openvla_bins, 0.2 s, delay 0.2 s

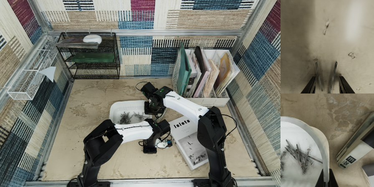R 61 112 917, -13 42 90, 99 7 12, 5. L 47 307 869, -2 63 77, 1 77 -63, 37. Camera 886, 0 -62 -78

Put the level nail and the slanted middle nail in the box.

128 128 128 128 128 128 0 127 129 129 128 127 129 68
